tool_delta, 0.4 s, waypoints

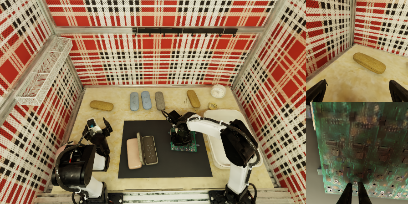R 163 866 402, 1 100 -1, 100 -1 7, 8. L -299 758 470, -42 7 90, 90 -8 43, 92. Camera 895, 1 77 64, 100 -1 0

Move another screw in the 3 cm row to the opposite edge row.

R498500506500500500501 L500500500
